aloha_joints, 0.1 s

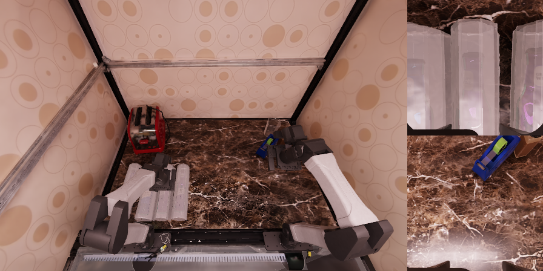R joints 10 73 77 -71 4 9, 238 -268 204, 41 -1 -91, -1 -100 0, 74. L joints -14 77 42 -38 -4 -13, 218 253 32, 29 -1 -96, 0 -100 1, 68. Camera -125 62 876, 64 -1 -77, -1 -100 0
[-0.236, 1.350, 0.732, -0.665, -0.062, -0.223, 0.92, 0.168, 1.275, 1.352, -1.236, 0.070, 0.164, 1.00]

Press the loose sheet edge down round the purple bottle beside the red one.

[-0.209, 1.372, 0.690, -0.655, -0.061, -0.198, 0.93, 0.168, 1.275, 1.352, -1.236, 0.070, 0.164, 1.00]
